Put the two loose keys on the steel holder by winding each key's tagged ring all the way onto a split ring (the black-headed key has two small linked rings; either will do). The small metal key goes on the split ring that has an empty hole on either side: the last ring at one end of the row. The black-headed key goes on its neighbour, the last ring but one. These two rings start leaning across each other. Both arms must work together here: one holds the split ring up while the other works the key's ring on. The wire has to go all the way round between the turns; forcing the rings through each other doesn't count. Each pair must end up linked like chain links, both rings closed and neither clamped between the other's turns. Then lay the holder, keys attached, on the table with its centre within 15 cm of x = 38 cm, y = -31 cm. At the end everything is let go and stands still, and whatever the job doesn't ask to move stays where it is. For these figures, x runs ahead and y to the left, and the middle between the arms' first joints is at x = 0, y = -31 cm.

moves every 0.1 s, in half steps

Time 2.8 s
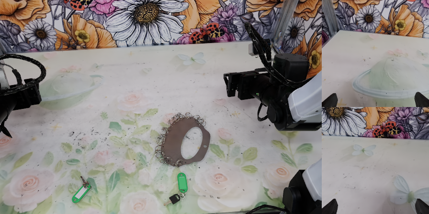C545 R556600391479530593598501522094 L401599381486529595599495517093

L529502490492506502494
L557504479484510501494
L578504472478514503500
L580506468474512503492
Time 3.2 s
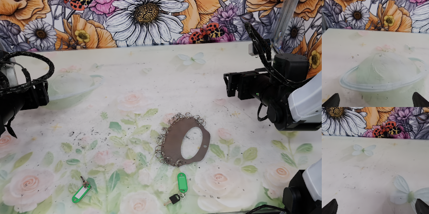C545 R556600391479530593598501522094 L411598378493534594600497509086

L572520464468510504493
L568522464466508504500
L568514468468508504493
L570510468470508502493
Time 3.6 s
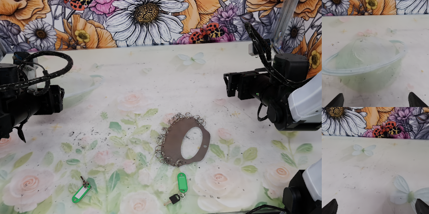C545 R556600391479530593598501522094 L425600373501547588600499499076

L568510468470508502500
L568510466470506504493
L568506466470506504493
L566504468472506504500
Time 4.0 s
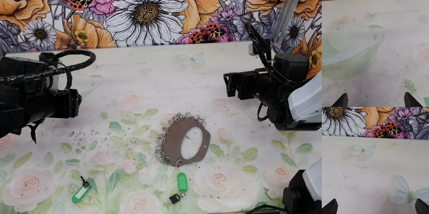C545 R556600391479530593598501522094 L437602369507559581600500491068

L564504465472506504493
L564508463470506504493
L562512461470506504500
L558516457470504506500
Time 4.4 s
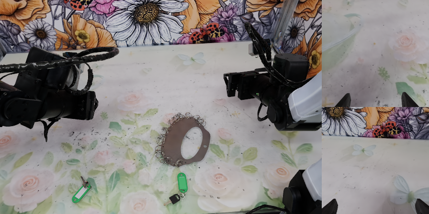C545 R556600391479530593598501522094 L452602363513570570598499482061

L557516451471500508500
L549514455475498509500
L549512451475496509493
L547512450475494509493
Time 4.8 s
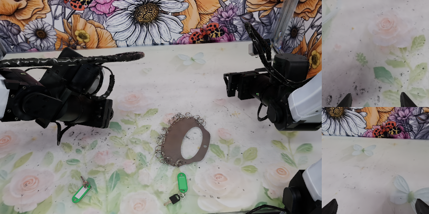C545 R556600391479530593598501522094 L463605355514579560597500477056

L543510454477496509500
L543510452477496509500
L543512450477496511500
L543510452479496511500
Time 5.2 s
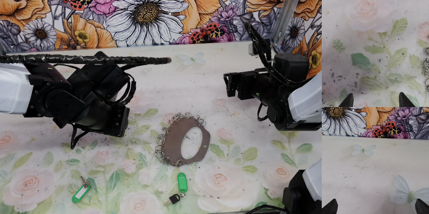C545 R556600391479530593598501522094 L474607348514585551597500475055

L545510450477496511493
L545510448475496511493
L541510452477498509500
L545512446475498509500
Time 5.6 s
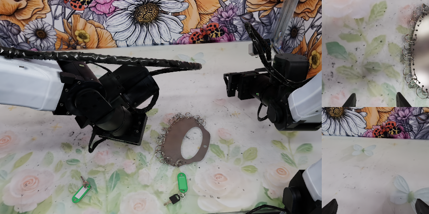C545 R556600391479530593598501522094 L483608341512590542596500473048

L541512446475498511500
L543510448475500511500
L524508461481498509500
L514506467483498509492
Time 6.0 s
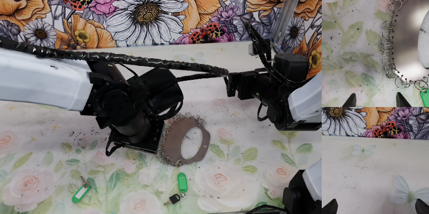C545 R556600391479530593598501522094 L491610335511593534596499471048

L512506471486498507492
L516506471486500507500
L514506473488500507500
L509504476490500507500
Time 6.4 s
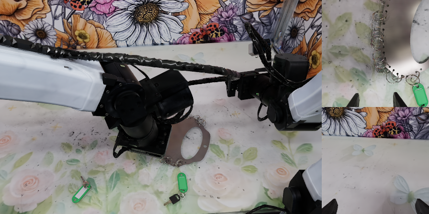C545 R556600391479530593598501522094 L495611332510595529596499471041

L507502478490500507500
L507502480490498507500
L507502480492498508500
L505502480492500508500
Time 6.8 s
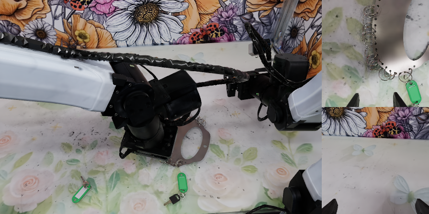C545 R556600391479530593598501522094 L498611330510596526596498471041

L499502482494500508500
L495502488494500508500
L492500492496498508500
L492500494496498506500
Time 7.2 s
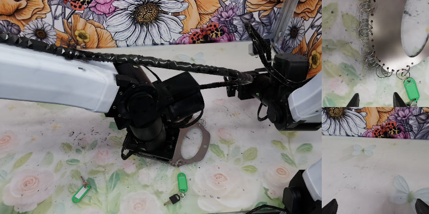C545 R556600391479530593598501522094 L499611329509597524595498470041

L494500494496498506500
L492500494498498506500
L494500496498500506500
L494500496
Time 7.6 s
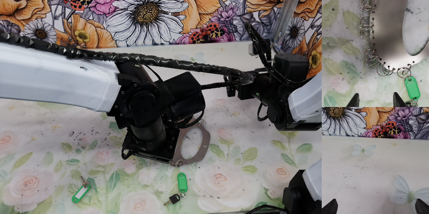C545 R556600391479530593598501522094 L498611328508597523596499471041

L496500498
hold
hold
hold
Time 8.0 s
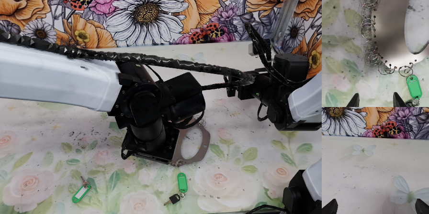C545 R556600391479530593598501522094 L498611328506597523596501471041

hold
L517508491494490500500
L533514480486480501500
L544522470480472501500
L542524464474466503500
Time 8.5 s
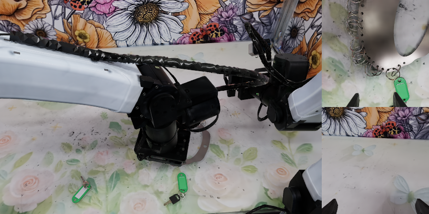C545 R556600391479530593598501522094 L503613327505598519597500476041

L532522462474466505495
L526518465476468505495
L516516467478472505500
L503512474484480503500
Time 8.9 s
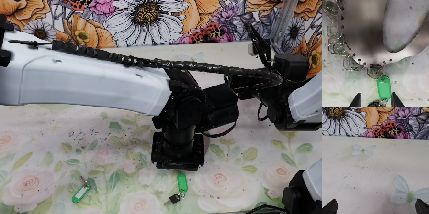C545 R556600391479530593598501522094 L510617322502600509600499492036

L503510478486482503500
L503508482488486503500
L509510482488486503500
L507510482488488503500
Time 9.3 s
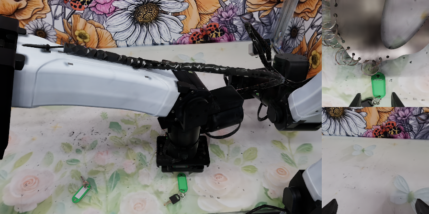C545 R556600391479530593598501522094 L512618321501600504600499499036

L505510482488488505500
L505510482488488505500
L501508484490490503500
L495508486492492504500
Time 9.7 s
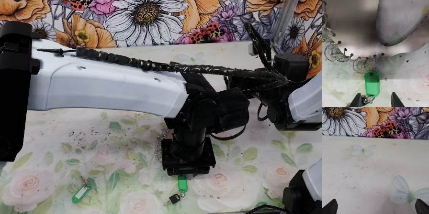C545 R556600391479530593598501522094 L514619319501600500600499504036

L493504490494496504500
L492504492496498504500
L492504494
L492504494
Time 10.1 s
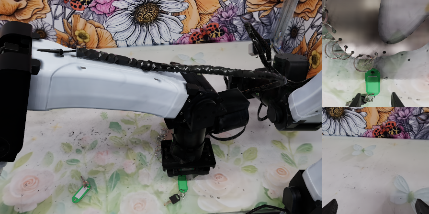C545 R556600391479530593598501522094 L514619319501600499600499505036

L494504496
L494504496
L496502498
hold
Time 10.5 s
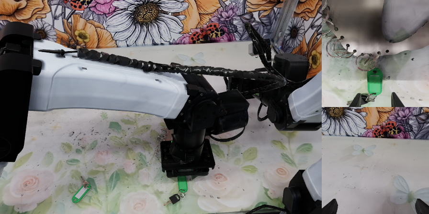C545 R556600391479530593598501522094 L513619318500600498600501505036

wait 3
L500510502
L500518504
L498524504
L500528506
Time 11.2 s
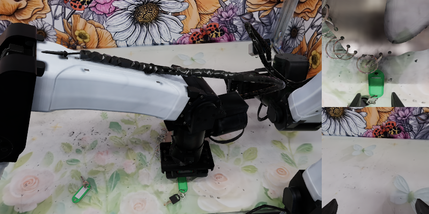C545 R556600391479530593598501522094 L512621318498600498600502505036

L500522506
L504520506
L504518506
L504518506
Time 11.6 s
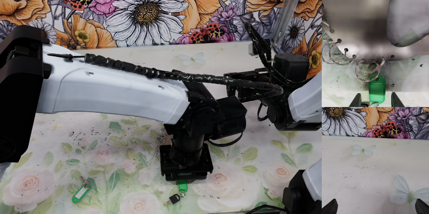C545 R556600391479530593598501522094 L512623318498600498600502505036

L504520504
L502516504
L502512504
L502508504
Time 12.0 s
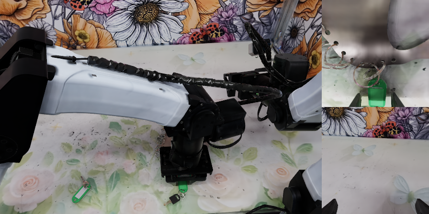C545 R556600391479530593598501522094 L512624318498600498600502505036

L504508504
L502508504
L502506504
L500504502
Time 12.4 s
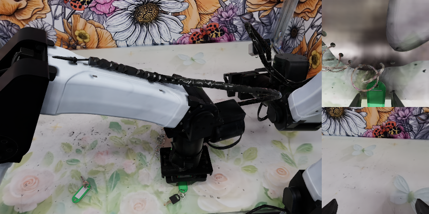C545 R556600391479530593598501522094 L513625318499600498600501505036

hold
hold
hold
L500500502500500500495
L500500502500500500495
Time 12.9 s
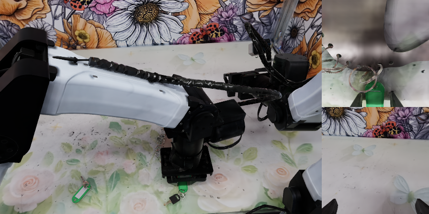C545 R556600391479530593598501522094 L513625318500600498600500505033

L498500502500500500493
L498500502500500502493
L496500500500500502493
L496500500500498502493
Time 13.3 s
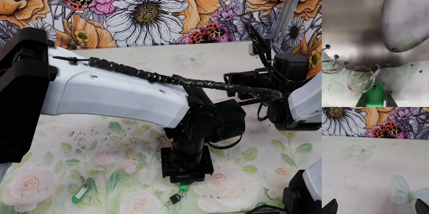C545 R556600391479530593598501522094 L513625318500600498600500505023

L496500500500498502493
L496500500500498502493
L496500500500498502493
L496500500500500502495
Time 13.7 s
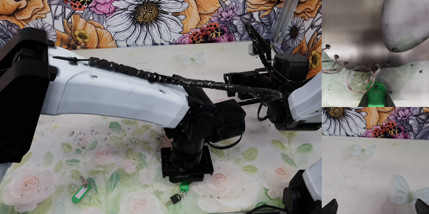C545 R556600391479530593598501522094 L513625318500600498600500505020

L496500500500500502495
L496500500500500502506
L496500500
L496500500
L496500500
L496500500
L496500500
L496500500
L496500500
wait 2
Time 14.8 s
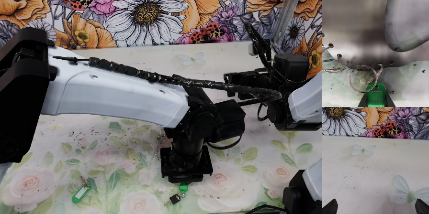C545 R556600391479530593598501522094 L513625318499600498600501505020

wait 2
L504500502
L504486500
L504470498
L504454496
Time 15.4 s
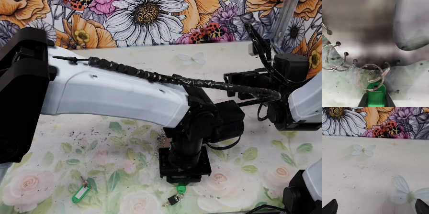C545 R556600391479530593598501522094 L511624318497600497600504505020

L510440499
L514424499502500492500
L512414499503500490500
L508402500503500490500
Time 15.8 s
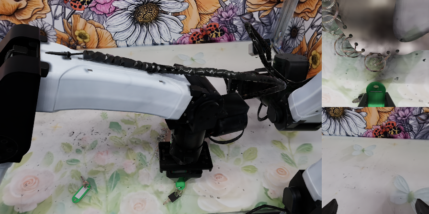C545 R556600391479530593598501522094 L511619317494600496600506505020

L506394502505500488500
L497388510505500488500
L487386517505500488500
L489412515503500490500
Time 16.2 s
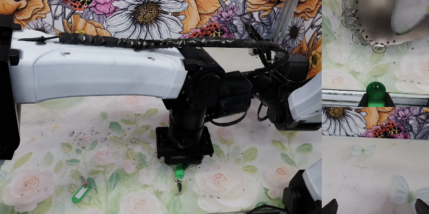C545 R556600391479530593598501522094 L509608319495600497600505506020

L495436510503502490500
L504456500503504490500
L510464499505504488500
L514464499505502486500
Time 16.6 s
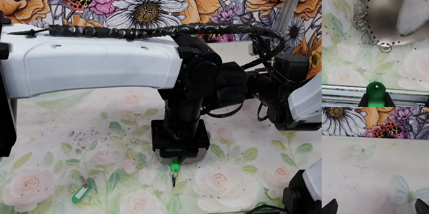C545 R556600391479530593598501522094 L508605320493600496600507507020

L514464501505502486500
L514466501505502486500
L514476501505502490500
L512488501502502492500
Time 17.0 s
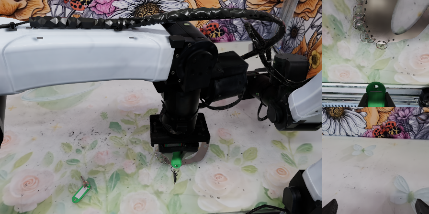C545 R556600391479530593598501522094 L508601320498600498600502506020

L510498501
L506502500
L504502500
hold
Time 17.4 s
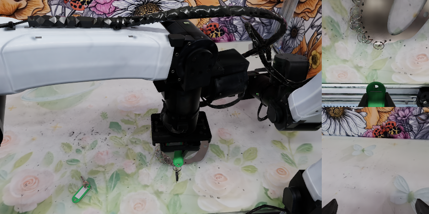C545 R556600391479530593598501522094 L509601320499600499600501506020

hold
hold
hold
hold
R470500496502496500488 L475504519498488502500
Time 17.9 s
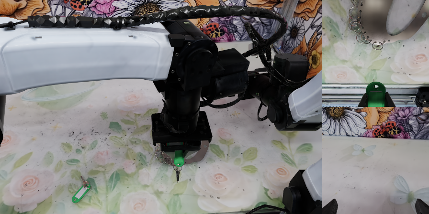C545 R556600391479530593598501522091 L509601320500600499600500506020

R440500493502492500488 L454504538498474502500
R436500491504492500493 L450504541498472502500
R436500491504494500488 L445502553500464500500
R438500491506496500488 L445502553500462498500
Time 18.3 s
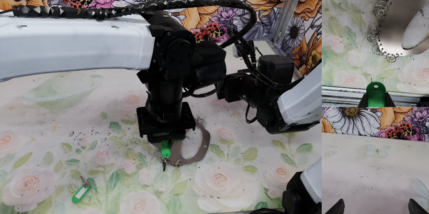C545 R545601390472529591596500529077 L502601326499600498599501516020

R450500495504498500494 L452506543500466500500
R442502491506496502488 L449506549500464500500
R441500489506498502489 L447506551500462500500
R447500489506500502494 L451506545500466500500
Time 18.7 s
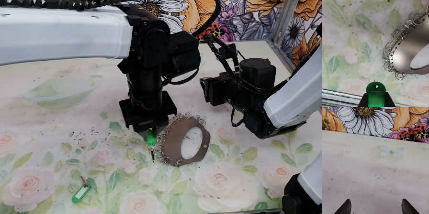C545 R532601387466528590593499536061 L493601335500600498594501535020

R441496481506492502489 L449506547500464500500
R443496475506490504489 L449506547500464500500
R442498471504486504494 L449506545500464500500
R434502464502482504489 L445506547500464500500
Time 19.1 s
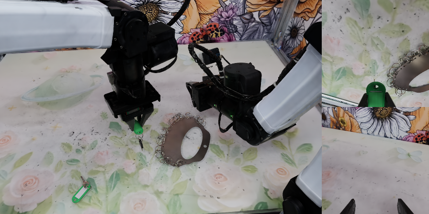C545 R521601383458526587590498544048 L484602343500600499586500550020

R434500462502482504489 L445506545500464500500
R432502460502480504494 L447506545498464502500
R432502458502480502489 L443506547498464502500
R432502458502478502490 L441508549498462502500
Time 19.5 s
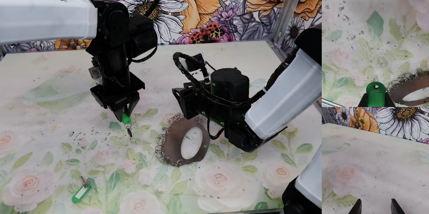C545 R509601376446526580583498556033 L476602351501600499577500564020

R436502460502480504494 L445508545498464502500
R438500459502480504500 L441510549498462502500
R436500454502480504500 L439512553498460502500
R448494463504484504500 L449512545498466502500
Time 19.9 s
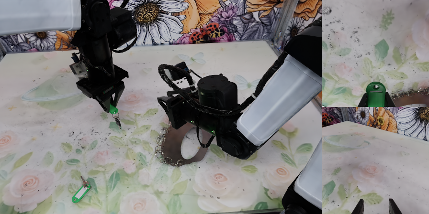C545 R498602368436526572575498566030 L466601359501600499564500577020

R446494461504484504493 L470512528498476502500
R444494457502484504493 L491512514498488502500
R456494468502486504500 L500514508498492502500
R452492465502486506495 L500514506496494502500
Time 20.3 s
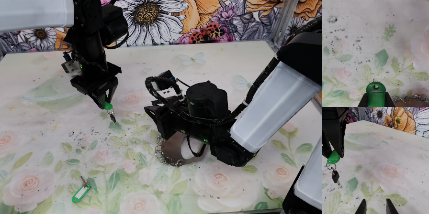C545 R490603360429526565567498574023 L463601361501600500559499581020

R450492467504486506495 L502514504496494502500
R452490469504486506500 L502514504496496502500
R453486473504488508500 L500514502
R461484480504490508500 L500512500
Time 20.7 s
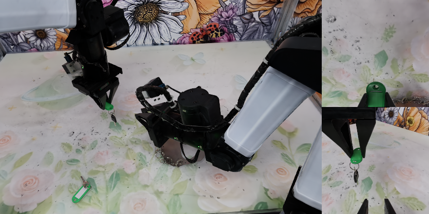C545 R483604354424526559561498579020 L463603361501600499558500582020

R463484482504490508500 L500506500
R465486482502492506500
R471486486502494506500
R474488491502494506500
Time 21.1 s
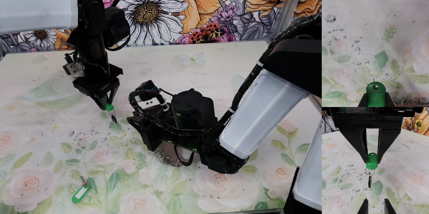C545 R479603350420524555557498582020 L463603361501600499557501582020

R480494501
R480496507
R477494511
R477492513
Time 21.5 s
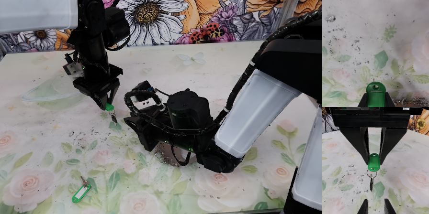C545 R477603351420525555556498583020 L463603361501600499557501582020

R481492509
R488492505
R492490504
R492490504
R492490502
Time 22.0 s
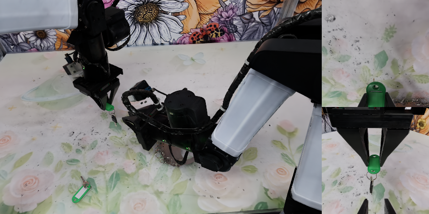C545 R476604352420525555556498583020 L463603361501600499557501582020

R492490502
R492490502
R494492502
R496496500
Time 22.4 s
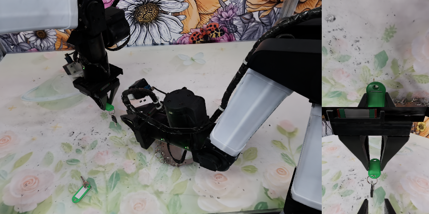C545 R475602352420522555556499583020 L463603361501600499557501582020

hold
hold
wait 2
L502500502500514496500
R500502502 L504502504502530492500
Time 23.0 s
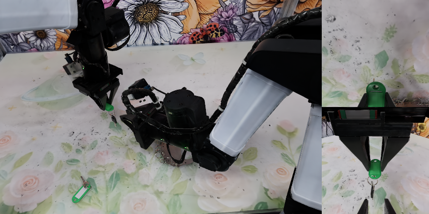C545 R475602352419522555556499583020 L463603361501600498559501580020

R500504502502500500495 L506502506503542488500
R498504502502500502495 L508502508505548484500
L510502507505552482500
R498496502 L512502507507554482500
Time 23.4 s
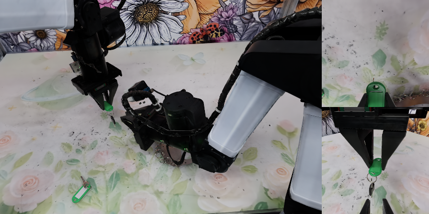C545 R474604352419522555556499583015 L464604362507600496574497567020

R498494502 L516498507507556480500
R498496502 L516496507509558480500
R498498502502500502500 L516494505509558478500
L516496505509558478500
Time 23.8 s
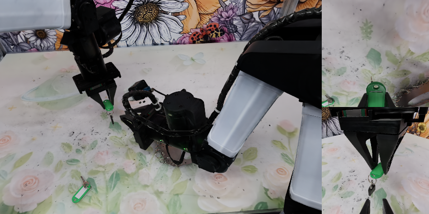C545 R474603352419521555556499583015 L465604363514599495588490546020

R498502502502500502500 L516496503509556478500
L518496503509556478500
R498502502 L518496503509558478500
R498500502502500502500 L518498503507558478500
